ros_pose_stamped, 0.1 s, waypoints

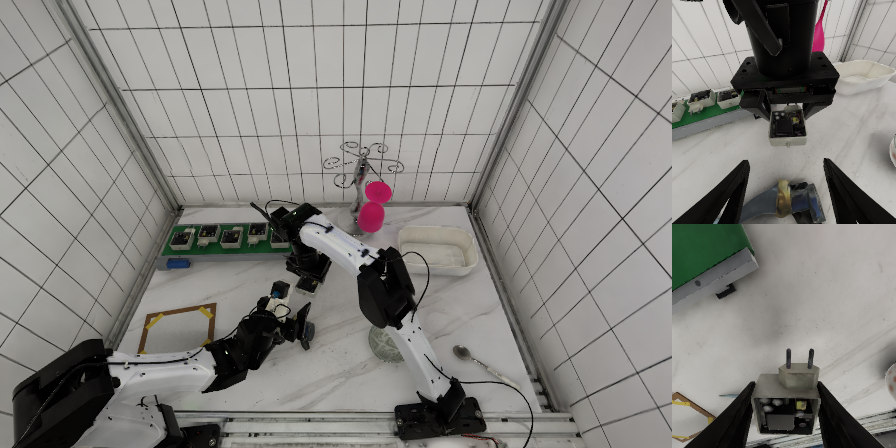R 353 -28 112, 6 -5 -100, -47 -88 2, 59. L 265 21 135, 83 -44 -36, -47 -88 -1, 76. Camera -135 -68 860, 67 -4 -74, -9 -100 -2
right_pose: {position: {x: 0.3525, y: -0.0278, z: 0.1124}, orientation: {x: 0.969, y: -0.243, z: 0.034, w: 0.019}}
right_gripper: {position: 0.0589}
left_pose: {position: {x: 0.2650, y: 0.0209, z: 0.1353}, orientation: {x: 0.798, y: -0.203, z: 0.552, w: 0.134}}
left_gripper: {position: 0.0764}

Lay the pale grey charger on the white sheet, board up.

right_pose: {position: {x: 0.3530, y: -0.0278, z: 0.1175}, orientation: {x: 0.969, y: -0.243, z: 0.035, w: 0.013}}
right_gripper: {position: 0.0447}
left_pose: {position: {x: 0.2649, y: 0.0213, z: 0.1349}, orientation: {x: 0.802, y: -0.201, z: 0.546, w: 0.133}}
left_gripper: {position: 0.0776}
